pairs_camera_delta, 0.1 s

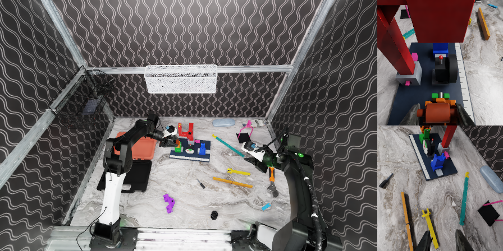R 269 140 727, -51 4 86, 49 -81 33, 29. L -74 99 950, 88 37 28, -11 76 -64, 43. Camera 870, -3 -66 -75

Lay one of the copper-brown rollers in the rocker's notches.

R: position x=+0 y=+0 z=+0 rotation rx=-0.1 ry=+0.0 rz=+0.0 grip=-1 | L: position x=+1 y=-3 z=-9 rotation rx=-1.0 ry=+2.2 rz=-1.2 grip=-43
